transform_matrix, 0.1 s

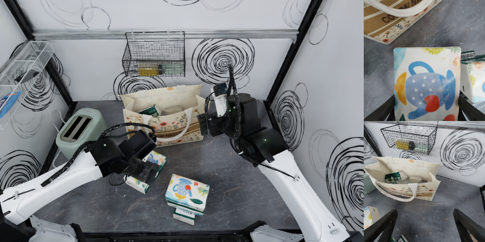R 332 -164 367, 83 30 -48, 35 -94 0, 93. L 215 71 204, 34 -18 -92, -46 -89 1, 81. Camera -127 -51 879, 64 -1 -77, -1 -100 1
right matrix: 0.447 0.345 0.825 0.332 0.167 -0.939 0.302 -0.164 0.879 0.003 -0.477 0.367; gripper: 0.093
left matrix: 0.820 -0.460 0.339 0.215 -0.423 -0.888 -0.182 0.071 0.385 0.005 -0.923 0.204; gripper: 0.081

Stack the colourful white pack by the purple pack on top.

right gripper: 0.094
left matrix: 0.817 -0.444 0.369 0.204 -0.403 -0.896 -0.186 0.048 0.413 0.004 -0.911 0.225; gripper: 0.076
